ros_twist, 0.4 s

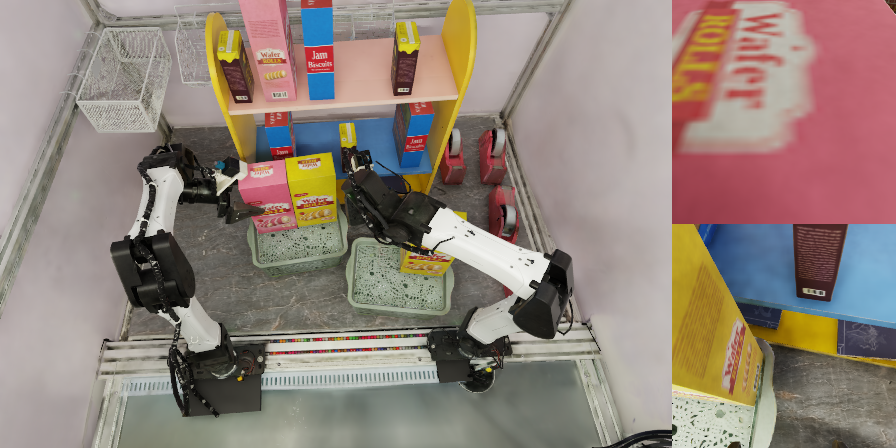R 300 -49 253, 71 20 -68, 22 -97 -6, 40. L 335 188 240, 8 -92 -38, -100 -8 -2, 83. Camera -155 24 992, 47 -2 -88, -7 -100 -2

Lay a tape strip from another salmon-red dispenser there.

right_twist: {linear: {x: 0.073, y: -0.083, z: -0.002}, angular: {x: -0.08, y: 0.25, z: -0.15}}
right_gripper: {position: 0.040}
left_twist: {linear: {x: 0.000, y: 0.000, z: 0.000}, angular: {x: 0.00, y: 0.00, z: 0.00}}
left_gripper: {position: 0.084}
